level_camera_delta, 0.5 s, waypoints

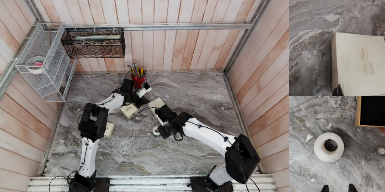R 89 873 357, -18 95 25, 85 2 53, 25. L -3 917 570, 73 65 20, 47 -26 -84, 0. Camera 968, -2 83 56, 100 2 0

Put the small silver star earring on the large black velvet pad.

R491508441470503478501 L505469505508504494500
